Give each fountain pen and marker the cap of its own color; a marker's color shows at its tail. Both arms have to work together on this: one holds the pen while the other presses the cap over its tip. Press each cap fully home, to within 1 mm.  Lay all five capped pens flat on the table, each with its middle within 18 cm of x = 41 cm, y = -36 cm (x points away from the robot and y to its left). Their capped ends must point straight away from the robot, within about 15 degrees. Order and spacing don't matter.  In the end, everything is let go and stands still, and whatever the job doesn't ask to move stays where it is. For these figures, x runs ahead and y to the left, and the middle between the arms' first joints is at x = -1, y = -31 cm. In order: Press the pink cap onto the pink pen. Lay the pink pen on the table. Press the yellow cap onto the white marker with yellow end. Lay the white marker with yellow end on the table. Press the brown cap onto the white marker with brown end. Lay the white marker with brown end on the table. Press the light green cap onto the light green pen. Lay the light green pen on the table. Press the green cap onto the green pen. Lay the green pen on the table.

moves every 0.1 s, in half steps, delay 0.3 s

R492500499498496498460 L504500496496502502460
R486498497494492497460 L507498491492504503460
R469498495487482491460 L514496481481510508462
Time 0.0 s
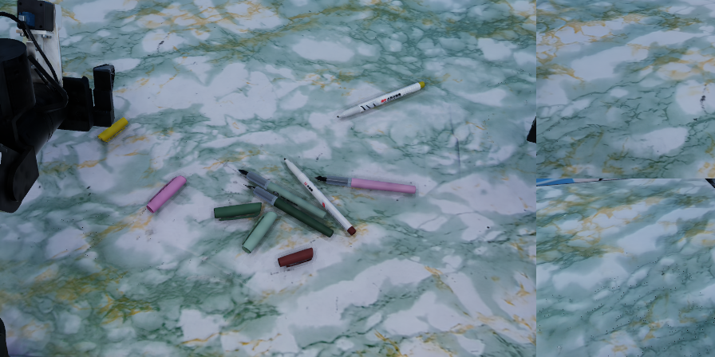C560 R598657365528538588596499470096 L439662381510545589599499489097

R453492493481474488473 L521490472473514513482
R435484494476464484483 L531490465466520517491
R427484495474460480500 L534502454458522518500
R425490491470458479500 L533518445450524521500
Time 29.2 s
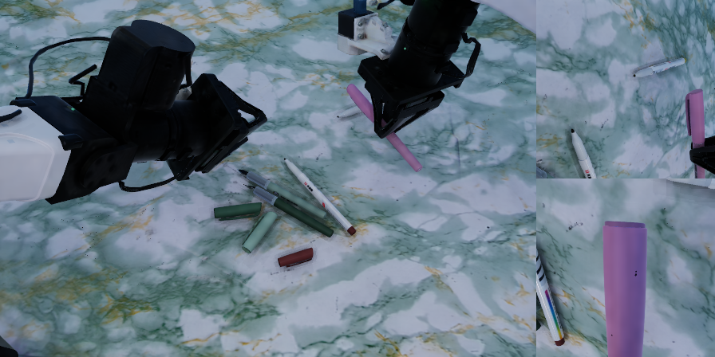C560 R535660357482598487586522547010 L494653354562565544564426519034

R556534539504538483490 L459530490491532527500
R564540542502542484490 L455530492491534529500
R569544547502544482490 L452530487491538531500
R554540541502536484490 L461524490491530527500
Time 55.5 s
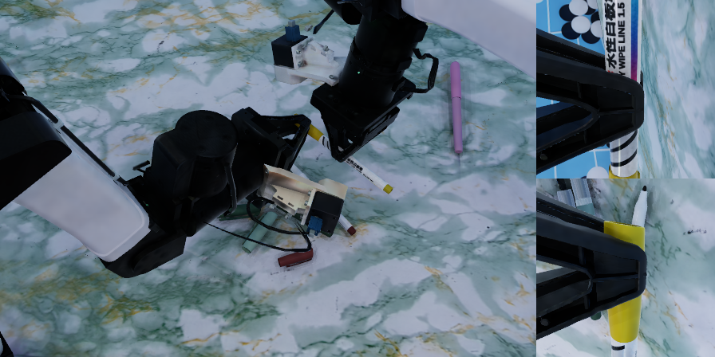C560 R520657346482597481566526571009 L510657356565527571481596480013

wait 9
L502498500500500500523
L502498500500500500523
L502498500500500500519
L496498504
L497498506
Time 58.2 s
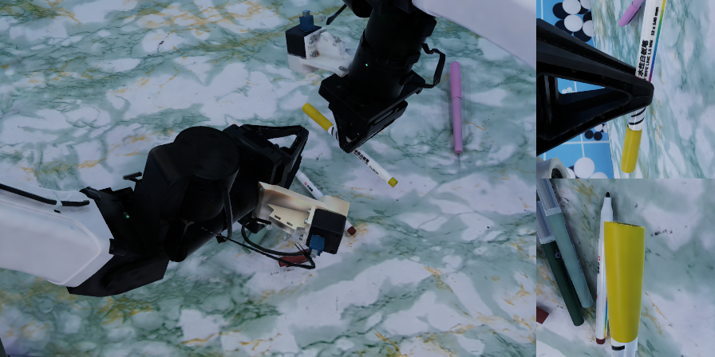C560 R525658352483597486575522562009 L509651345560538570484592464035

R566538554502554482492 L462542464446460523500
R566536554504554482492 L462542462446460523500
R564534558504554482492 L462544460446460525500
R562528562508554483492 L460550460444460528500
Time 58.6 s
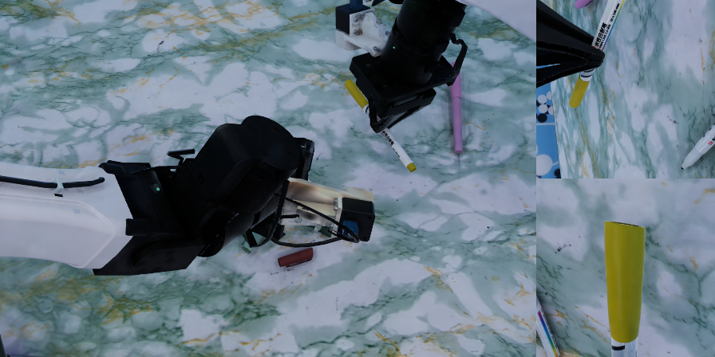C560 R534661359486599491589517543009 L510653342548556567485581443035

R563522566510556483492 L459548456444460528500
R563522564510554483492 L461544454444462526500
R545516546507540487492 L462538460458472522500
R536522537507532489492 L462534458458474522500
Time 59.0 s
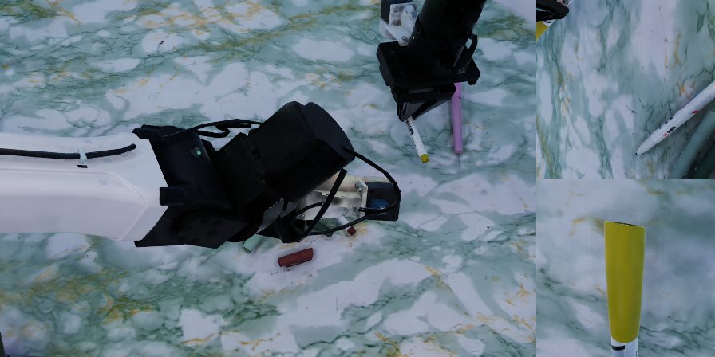C560 R546667368492600495598508515009 L510654338532576557494562422035

R531526529505528489492 L463532455456472522500
R524522524505520491492 L470524463464478518500
R516528519503514494492 L470524461462476518500
R514530515504510496492 L466524459460474520500
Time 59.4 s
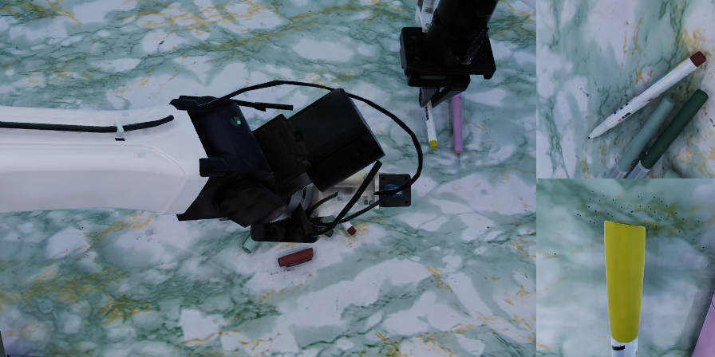C560 R552670374497600498600503497009 L510657333521587544501545411035

R511526511504506496492 L471520467466478519500
R509528505502504496492 L470520463462476520500
R510526501 L466520461462476522500
R510526497 L468518465464476520500
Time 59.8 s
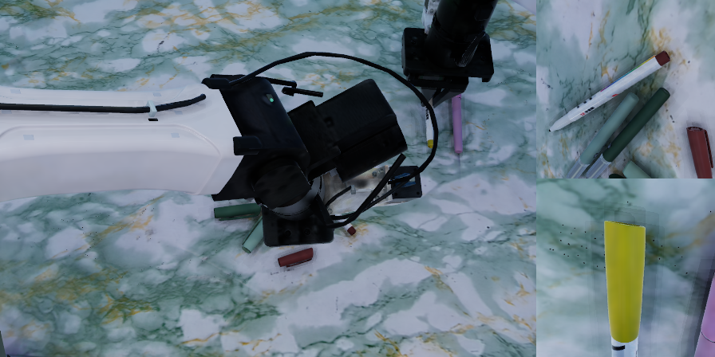C560 R553673376497600500600503492009 L510658330516593533508532406035

R510522497497504494492 L465518467464476522500
R512518495497504494492 L463516467464478522500
R510516495 L467514469466478519500
R510514497 L467514469468480519500
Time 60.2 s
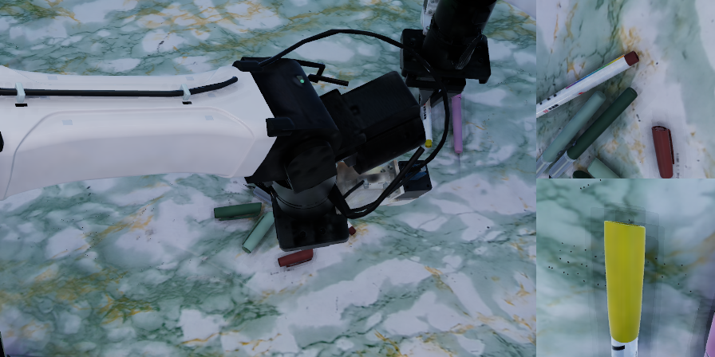C560 R553674377497600501600503492009 L511659326509598519516517403035

R510514497 L465512469472482519500
R508512495 L465510475478488518500
R506510495 L466508481483492516500
R504504498 L469506487489494515500
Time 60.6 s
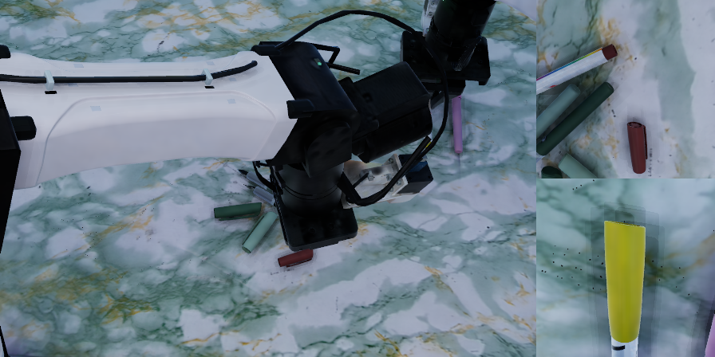C560 R553675377498600501600502491009 L511660324507599508523507403035

L471506489491494515500
L471506491491496513500
L473506493493496513500
L479506494495498509500
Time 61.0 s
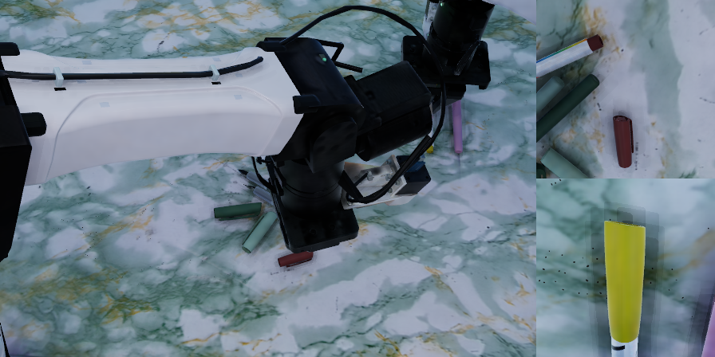C560 R554676377500600500600500490009 L511660322504600503526502403035

L487504495499498506500
L494502497
hold
hold
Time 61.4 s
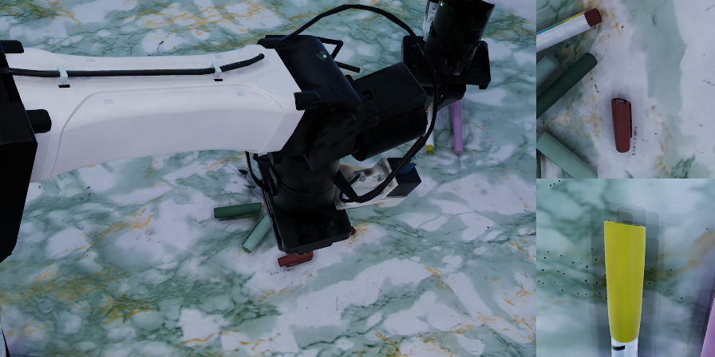C560 R554676377500600500600500490009 L508661322500600501527501404035

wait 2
L504514504
L507524505500498500500
L509546507
L511558507500496498500
L511558507
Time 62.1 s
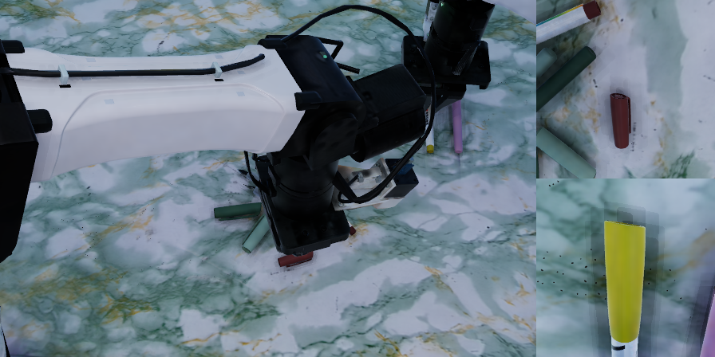C560 R554676377500600500600500490009 L507662321499600500528500404035

L513538509504496496500
L515530511503496494500
L513526511503498494500
L509528507
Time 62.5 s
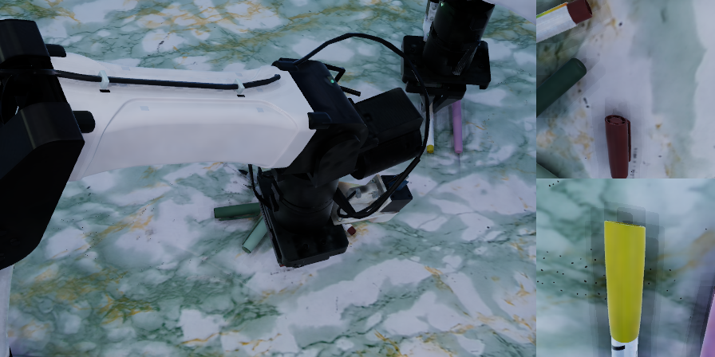C560 R554676377500600500600500490009 L507670321496600499529500404035

L505528506
L505524506
L505520508
L505520508
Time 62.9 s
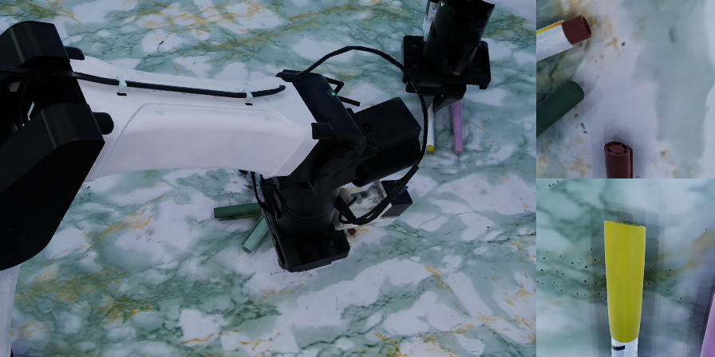C560 R554676377500600500600500490009 L508674321498600499530500405035

L505522506
L503518506
L503514506
L505508506
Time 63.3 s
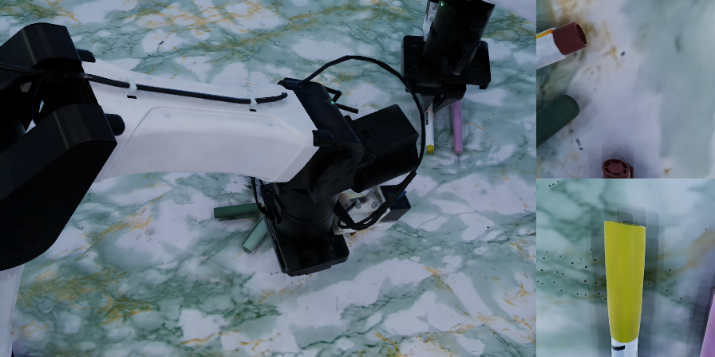C560 R554676377500600500600500490009 L508676322498600499530500405035

L503506506
L503506506
L501506506
L500506504
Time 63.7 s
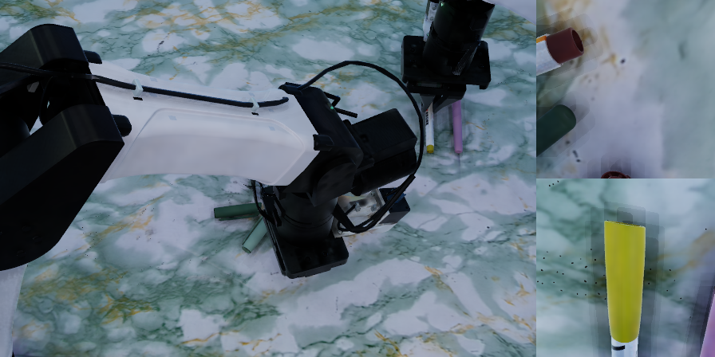C560 R554676377500600500600500490009 L509677322499600500530500405035

L500504504
hold
hold
hold
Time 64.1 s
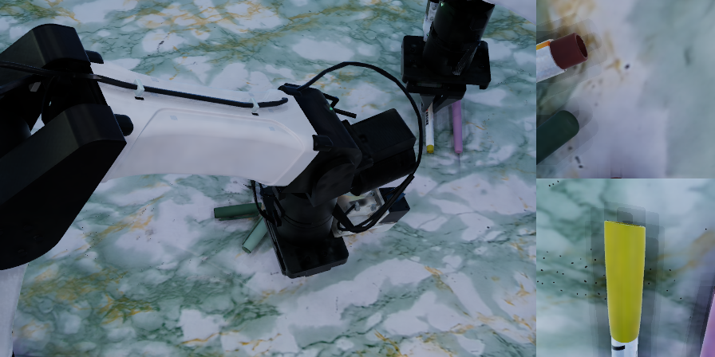C560 R554676377500600500600500490009 L509678322499600500530500405035

hold
R500500500500500502516 L500498500500500500465
R500500500500500502516 L500498500500500500465
R500500500500500502513 L500498500500500500486
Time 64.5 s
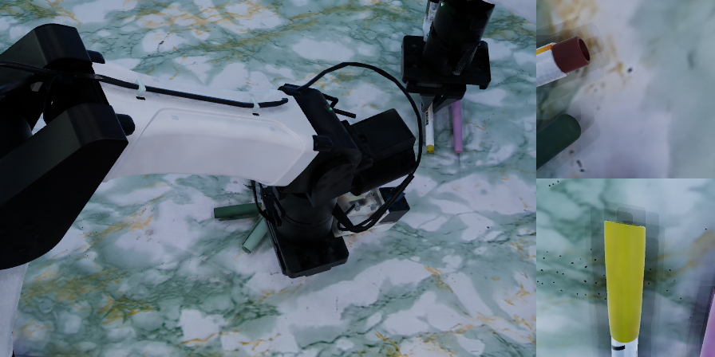C560 R554676377500600500600500490009 L509678322499600500530500405035

L500498500500500500488
L500498500500500500488
L500498500500500500488
hold
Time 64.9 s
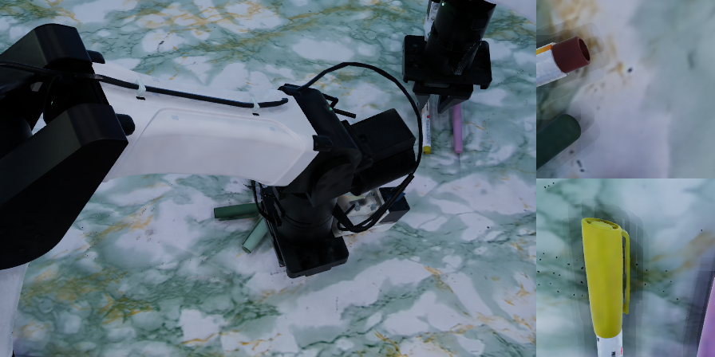C560 R554676377500600500600500490023 L509678322499600500530500405012

hold
L500492500
L500484500
L500464500
L500446502500498498490
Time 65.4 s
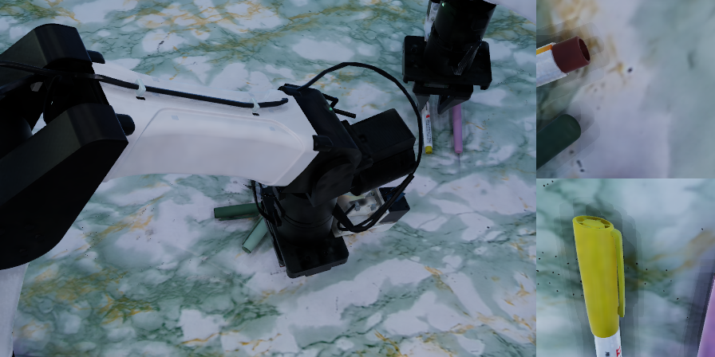C560 R554677376500600499600500490023 L509678322499600500530500405012

L499436510501490492490
L494434517501484486490
L488442525500472478490
L487454531499464472490
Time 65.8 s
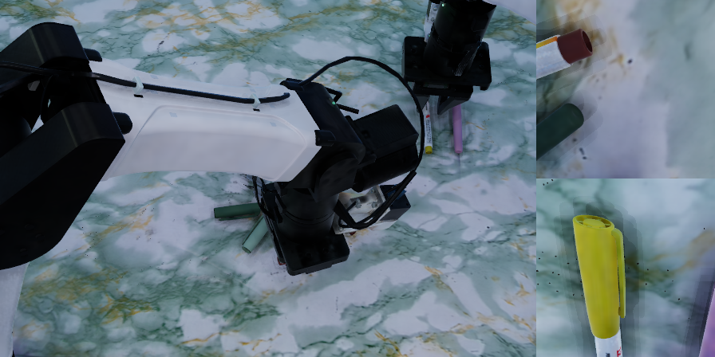C560 R554677376500600500600500490023 L508676322498600499531500405012

L485470532497460470490
L493476533497458466490
R500490500 L499474534498456464490
R500484500 L506470538500456460490
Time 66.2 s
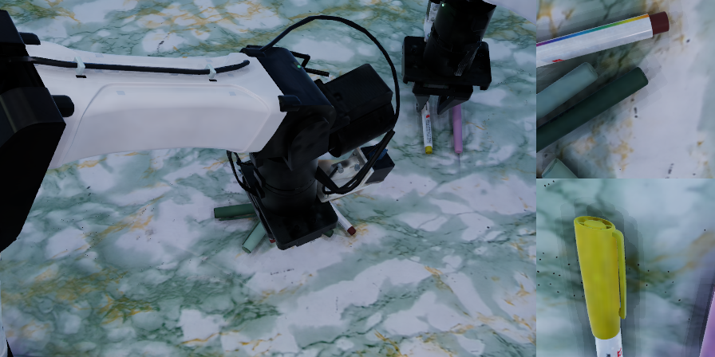C560 R554677376500600500600500490023 L504670328506600500546497411012

R498466498 L508468539502456460490
R496448496500498500500 L508468541502456458490
R481432488502488500500 L508468543502456458490
R466424477504480500500 L508468543502456458490
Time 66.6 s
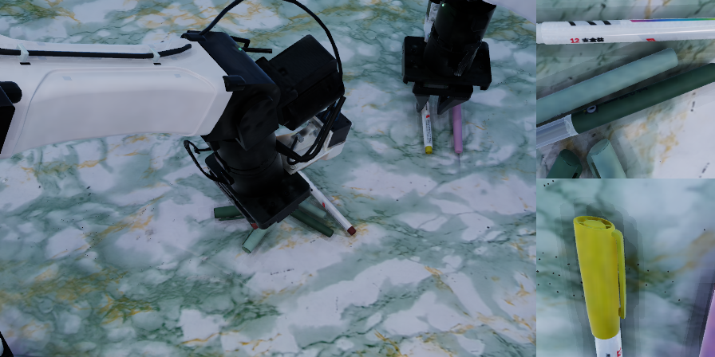C560 R554677376500600499600500490023 L500669333516599500562490423012

R448428461504470500500 L510466543504458459490
R431438449504462500500 L512466541504460459490
R437456448502466500500 L515466535505470465490
R442468443500466498500 L514466537505470465490
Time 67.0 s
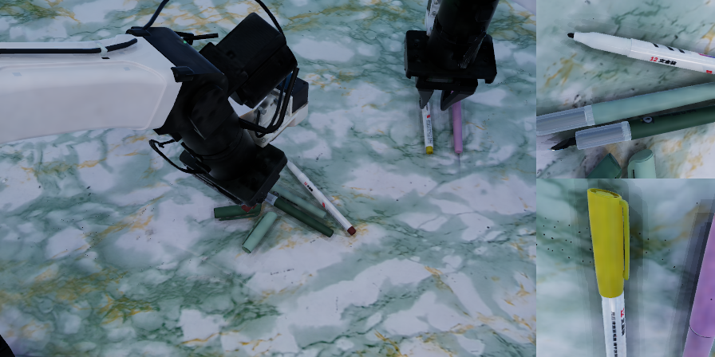C560 R553671374500600499600500494023 L497668339529595505577480440012

R444470445500464498500 L512466539505470465490
R449470453500468500500 L509466533505472469490
R443464449502466500500 L509464535507470469490
R441462448502464500500 L510462537507470467490
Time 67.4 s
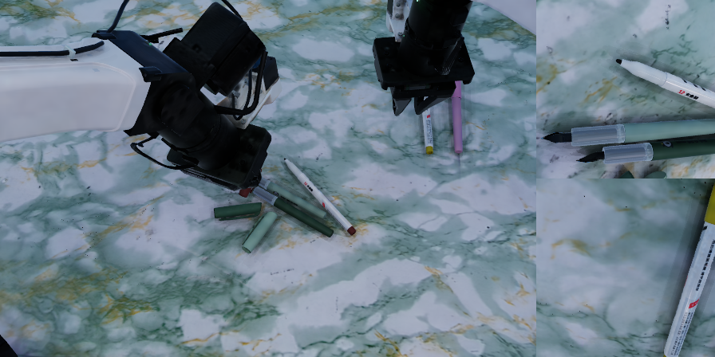C560 R542665366500600499599501514023 L495667345540591512584469456012

R449466451502468500500 L509464535507472469490
R445464447502464500500 L508464539507470467490
R444466443500464498500 L508462541509470467490
R451468449500468498500 L508462537509474469490
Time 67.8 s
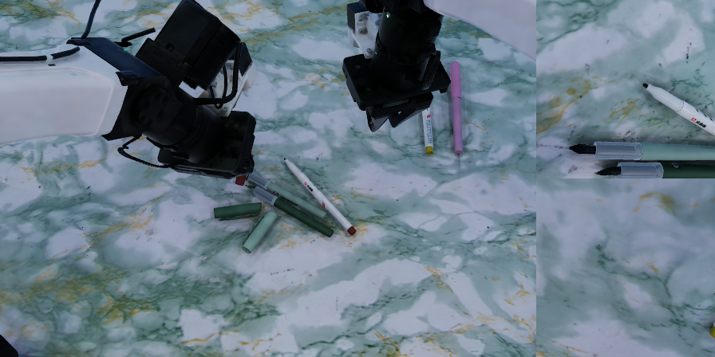C560 R532662359499600500595501532023 L493667349545587518587461471012

R446466445500466498500 L506458542509470467490
R442462445502464500500 L506456546508466463490
R456464458504472500500 L508460537509472469490
R463464469504478502500 L506458542511470467490
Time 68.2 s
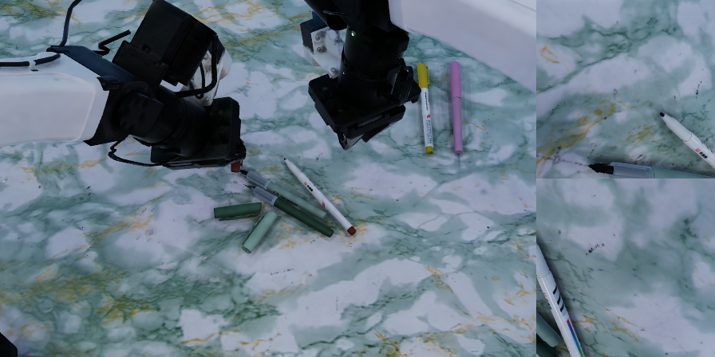C560 R524660352500600499589501546023 L491666353549584525587454483012

R474464478504482502500 L505454548511466465490
R483466490504488502500 L497452555510460463490
R485470491506492501500 L496450559512456461490
R489472495506494503500 L496450559512456461490
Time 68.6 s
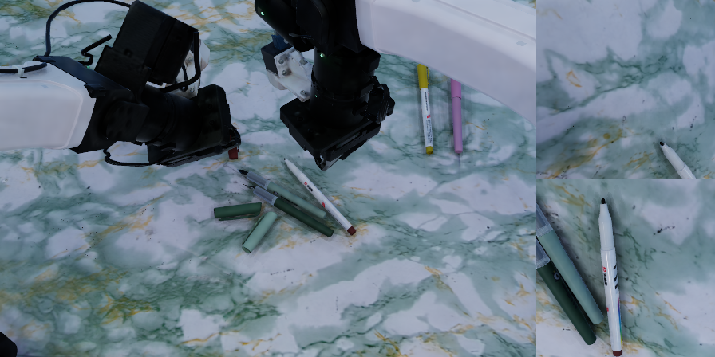C560 R517658345501600497581501558023 L489666357553578534583444500012

R492474497506496501500 L494448561512454461490
R492474499504496502500 L492446565514454460490
R492478499 L490448565514452460490
R494480499 L490452561512454463490
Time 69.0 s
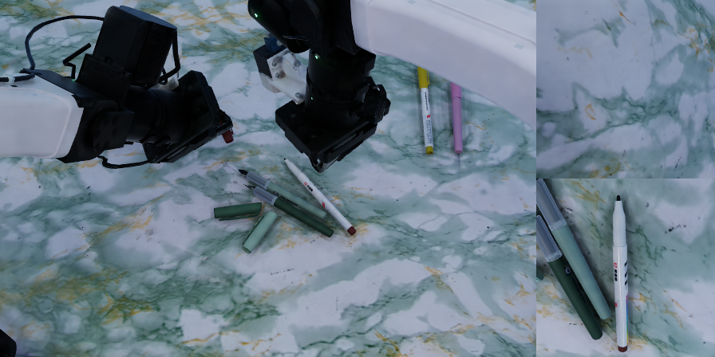C560 R516657345501600498580501560023 L486664363555571544572433518012

R496486500 L489458555511458467490
R500490500 L491464549511464471490
R500496502 L492470541510470475490
L493472535510474479490
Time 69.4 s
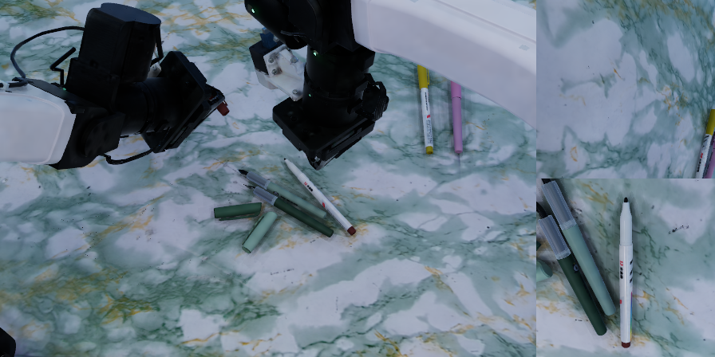C560 R515655344500600499579501562023 L484661371553562558556423532012

L493472533510476481490
L493474531510478481490
L494478525509482485490
L494478525509484485490
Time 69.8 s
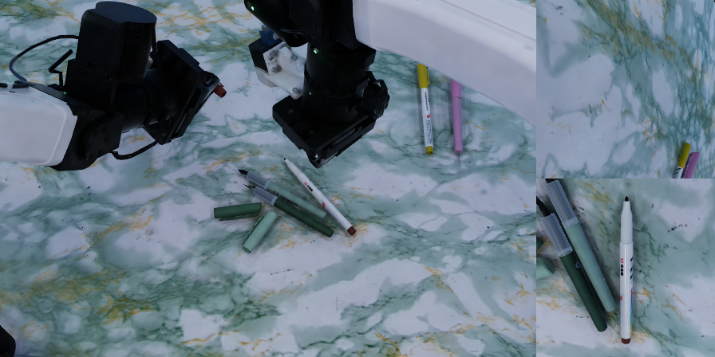C560 R516654344500600499579500562023 L482659375549558565545419538012

L496476524509484487490
L498478520509488489490
L500478516509492491490
L501476514511494493490
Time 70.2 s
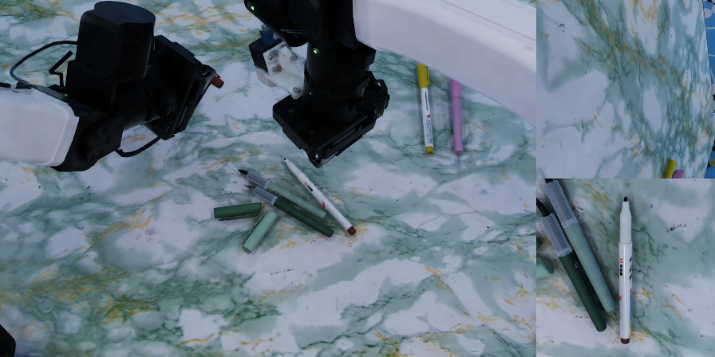C560 R516654344500600499579500562023 L481659377547556568538417542012

L503478514511496493490
L503478512510498495490
L503480510510498495490
L503484508508498495490
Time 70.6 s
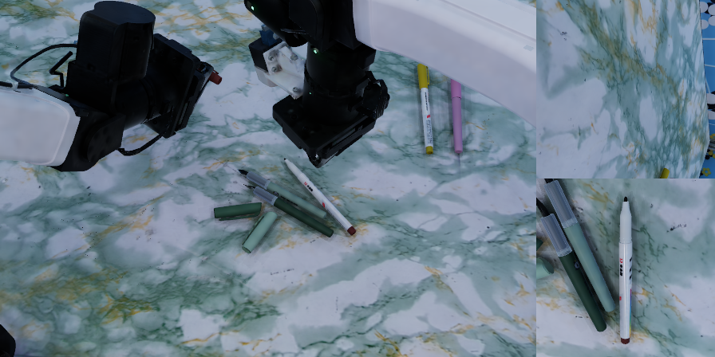C560 R516654344500600499579500562023 L481659378546555570535417543012

L503486506506500497490
L502492504
L502496500
hold
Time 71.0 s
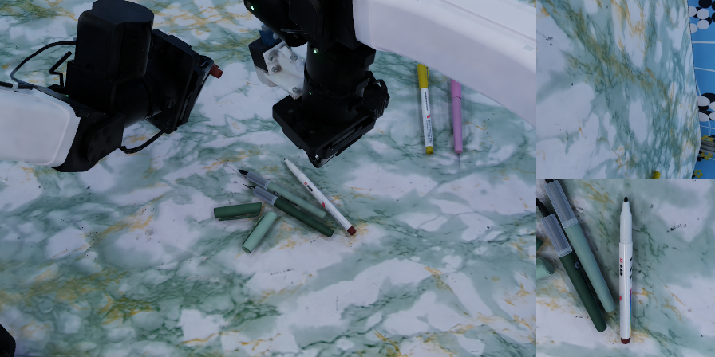C560 R516654344500600499579500562023 L481657379546553572533415541012

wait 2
R496512504
R495522509
R490548517
R488574521
R493574515
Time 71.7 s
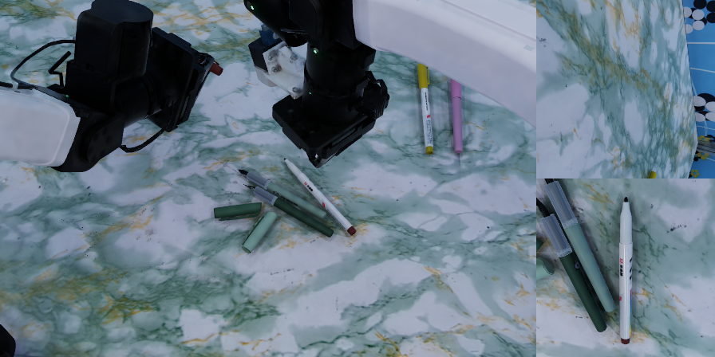C560 R515654345500600500579500562023 L481657379546552572533415540012

R501586508496500496500
R504584502496500496500
R504582502
R504570504
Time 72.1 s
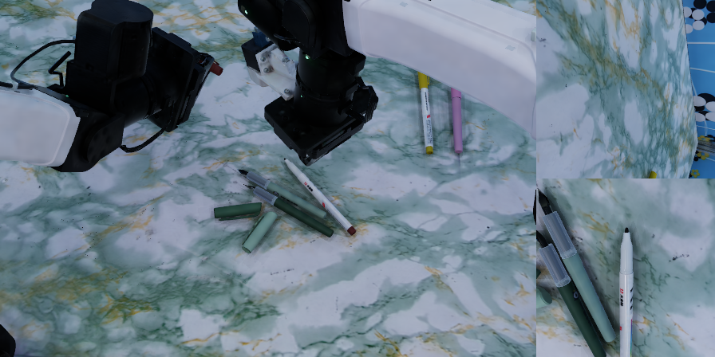C560 R513659347498600502579500562023 L481657379546552572533415540012

R506564501496500496500
R506560499496500496500
R510560497493500495500
R512558495493502495500
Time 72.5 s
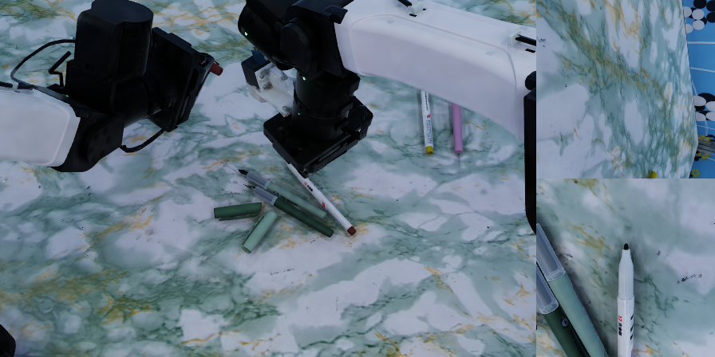C560 R513666348498600502579500562023 L481657379546552572533415540012

R512558495493502495500
R513552493493502495500
R511550493493502495500
R513552493491502493500
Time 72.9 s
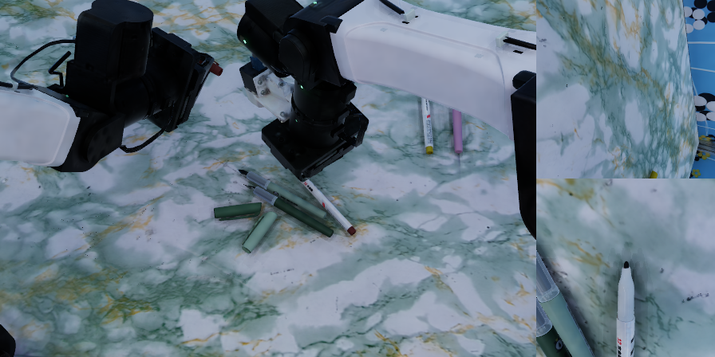C560 R512670348497600503578500562023 L481657379546552572533415540012

R513550493491502493500
R515546490491502493500
R515540490493502495500
R515536490493502495500
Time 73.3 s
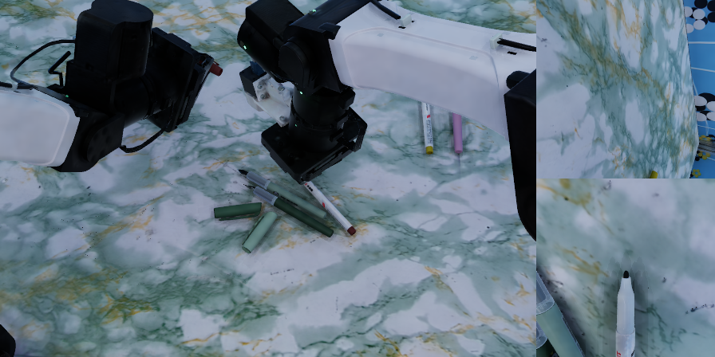C560 R512672349497600503578500562023 L481657379546552572533415540012

R515534490491502495500
R513532493493502495500
R513530493493502495500
R511522493494500497500
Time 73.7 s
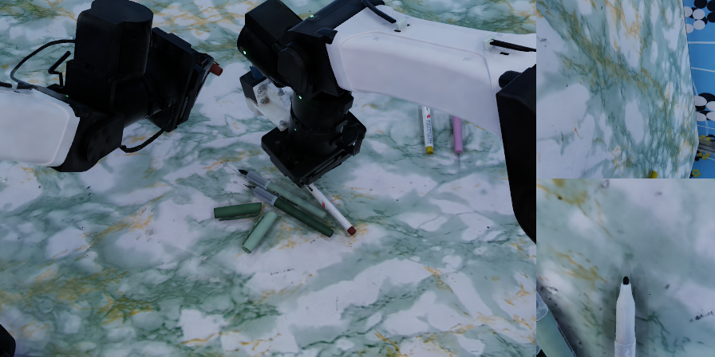C560 R512674348497600503578500562023 L481657379546552572533415540012

R506510497
hold
hold
hold
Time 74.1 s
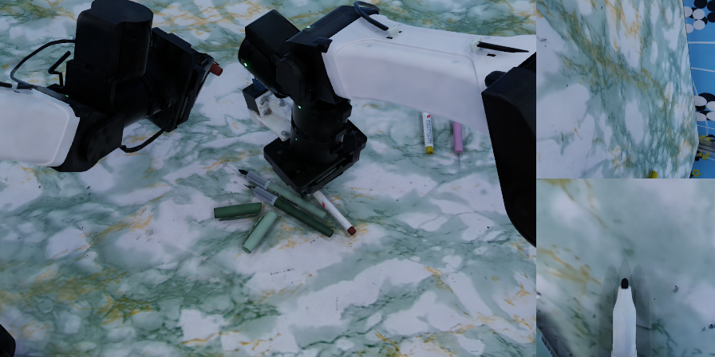C560 R513677347500600500578500562023 L481657379546552572533415540012

R500500500500500500476
R500498500500500500476
R500500500500500500491
R500500500500500500492
R500500500500500500492
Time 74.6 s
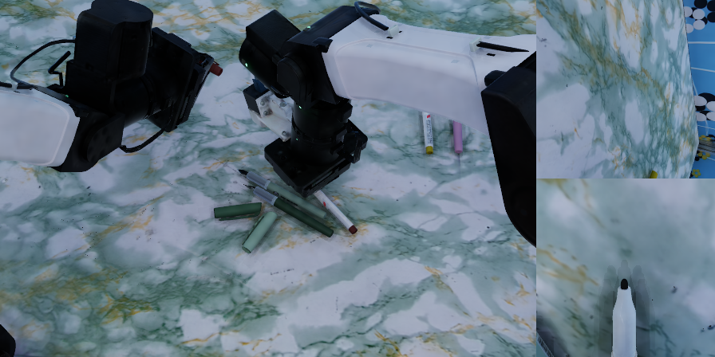C560 R513677347500600500578500562009 L481657379546552572533415540012

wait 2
R500492500
R500486500
R500466500
R498448500
R498430502
R498418502
R506418499497496508492 L511500493500502498490
R510416497491492513492 L525500484500504496490
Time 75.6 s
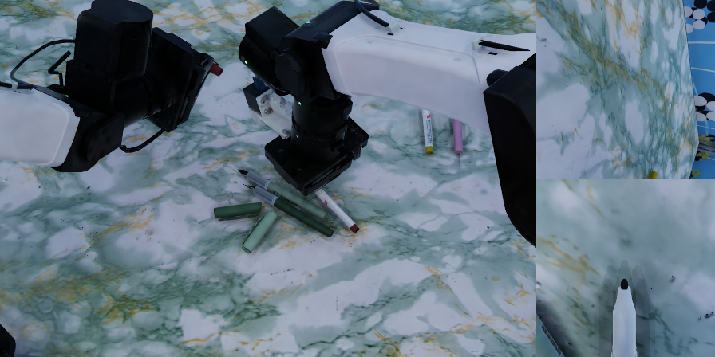C560 R513674347501600499578500562009 L481657379546552572533415540012

R514422499488488521492 L547498467499510494490
R514430497484486526492 L566500453499514492490
R509438491484484526492 L564502452499514492490
R503442490484484526492 L556504454499510492490
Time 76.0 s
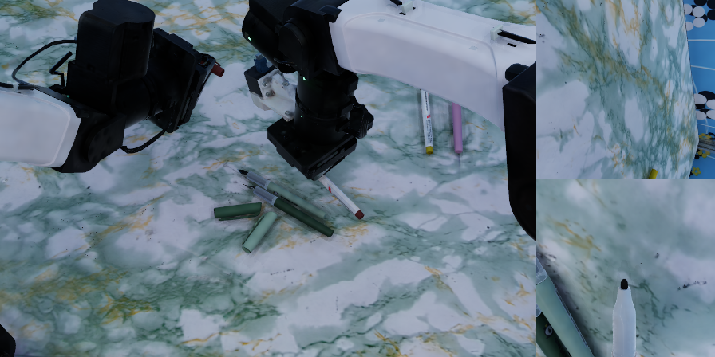C560 R515668348498600495577505564009 L484656378548552571534415539012

R499444488486484525492 L544506459497506492490
R497450488488486523492 L537506466497504492490
R497456488490488521492 L529508471497502494490
R495460490492490517492 L516508480
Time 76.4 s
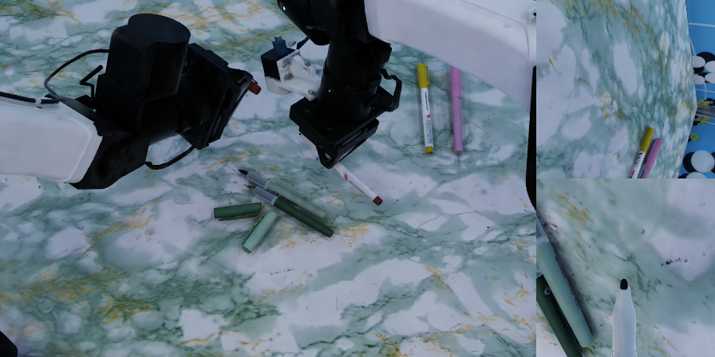C560 R518664349491599487573516566009 L494656371556550566535414536012

R493462491493492515492 L512510483
R493466493495494513492 L510512483498498498490
R495472490495494511492 L510512483
R495474492495496511492 L509512485
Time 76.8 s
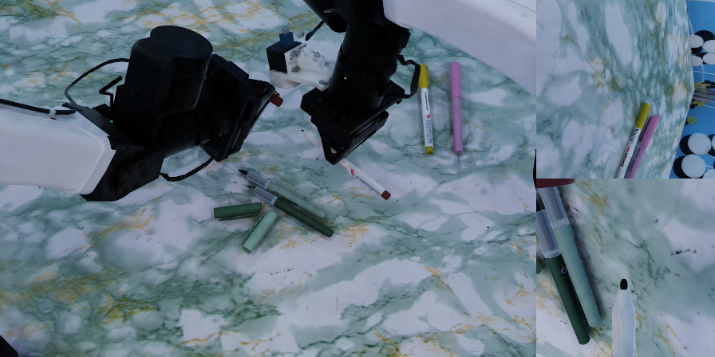C560 R519661349484597481568525569009 L500655367559549564534413536012

R495474494495496511492 L507512485
R493476495497498508492 L503512490
R493478495497498506492 L503514490
R493482493497498506492 L503512490
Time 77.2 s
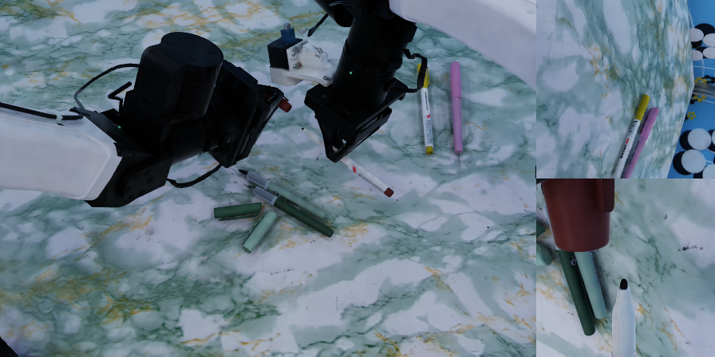C560 R519660348482596479566527570009 L502655365560549563534413535012

R493482495499498506492 L501512490
R493486495 L499512492
R496490496 L496514496
R498490498 L496514496
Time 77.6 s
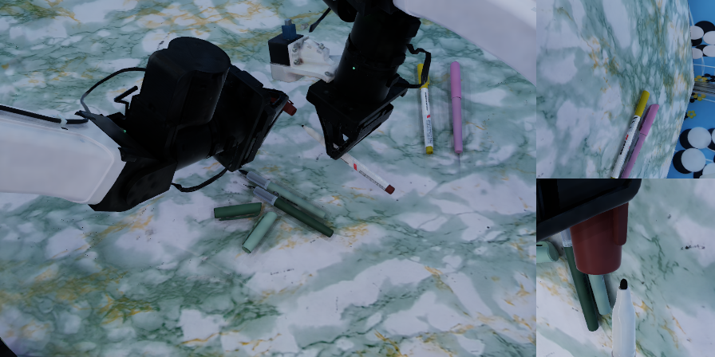C560 R519659348481596478565529570009 L504655363560549563534413535012

R498492500 L496514496
R500492500 L496514496
R500494502 L498512496
R500494502 L498508498
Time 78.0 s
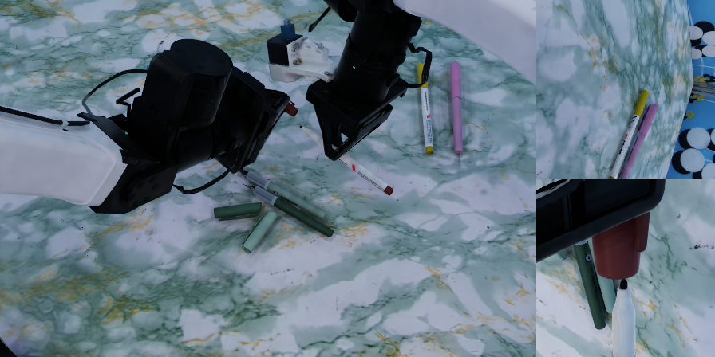C560 R519658347480595477564531570009 L504655363560549564533413536012

R500494502 L500508498
R500494502 L500508500
R500494502 L500508500
R500496502 L500506500
